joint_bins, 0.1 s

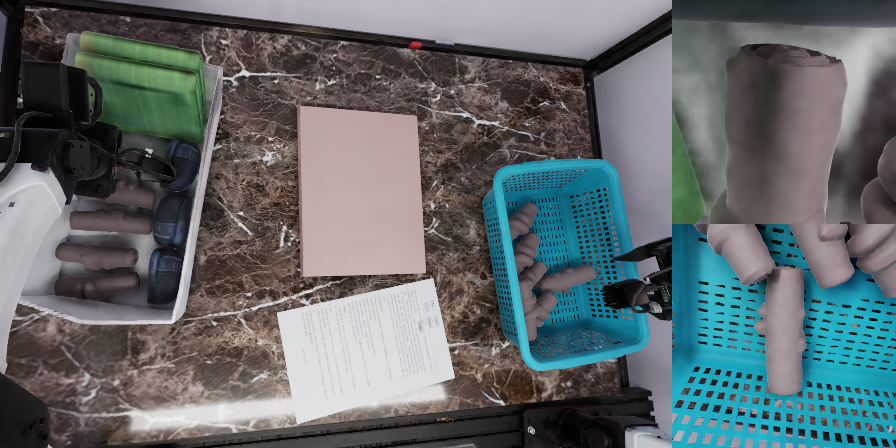R joints -1 91 81 -79 0 -109, 280 -419 156, 1 0 -100, 97 26 1, 66. L joints 1 123 94 -43 -4 100, 479 420 37, 28 7 -96, -95 16 -27, 44. Camera 289 202 702, 13 -22 -97, -2 -98 22

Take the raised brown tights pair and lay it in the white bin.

127 128 123 134 128 127 200 128 128 128 128 128 128 143
